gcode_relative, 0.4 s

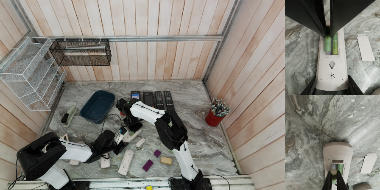R 300 -13 43, 1 2 -100, -75 -66 -2, 9. L 243 41 15, 51 -58 -64, -75 -66 0, 48. Camera -138 -68 891, 64 -1 -77, -2 -100 -1

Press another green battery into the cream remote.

T1 G91 G1 X-0.6 Y-0.2 Z-2.7 A-0.3 B0.4 C0.0 S4.4
T2 G91 G1 X0.0 Y0.0 Z0.0 A0.0 B0.0 C0.0 S41.2
